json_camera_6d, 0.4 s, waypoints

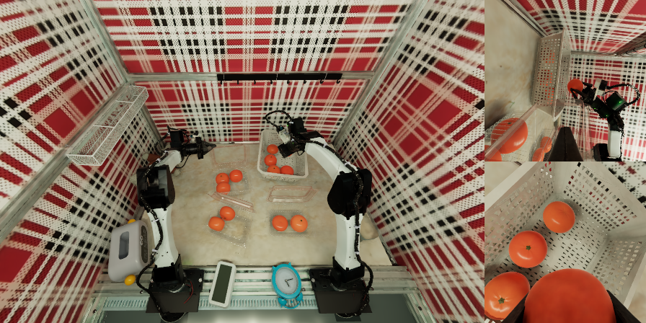R 234 -66 873, -3 8 100, 86 -51 7, 65. L -151 -80 870, 92 -15 36, 16 -70 -70, 0. Camera 796, 0 -64 -77
{"right": {"position": [0.234, -0.066, 0.873], "rotation": [-0.509, -0.859, 0.052, 0.860, -0.506, 0.067], "gripper": 0.065}, "left": {"position": [-0.151, -0.080, 0.870], "rotation": [-0.358, -0.702, 0.615, 0.159, -0.695, -0.701], "gripper": 0.000}}

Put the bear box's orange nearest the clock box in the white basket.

{"right": {"position": [0.246, -0.033, 0.931], "rotation": [-0.516, -0.850, 0.102, 0.856, -0.511, 0.074], "gripper": 0.058}, "left": {"position": [-0.151, -0.080, 0.870], "rotation": [-0.359, -0.702, 0.615, 0.160, -0.695, -0.701], "gripper": 0.000}}
